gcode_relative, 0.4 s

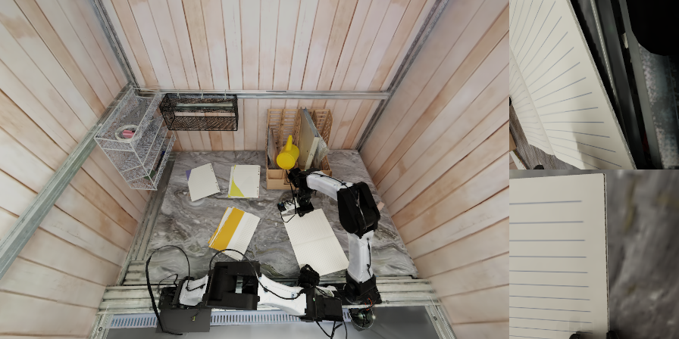R 328 -164 15, -15 -2 -99, 97 17 -15, 17. L 68 -142 24, 70 -25 -67, -62 24 -74, 57. Camera -113 68 884, 63 -2 -77, -2 -100 1

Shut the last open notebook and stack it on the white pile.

T1 G91 G1 X2.0 Y-0.3 Z1.2 A0.0 B-0.8 C-0.3 S16.1
T2 G91 G1 X0.0 Y0.0 Z0.0 A0.0 B0.0 C0.0 S57.3
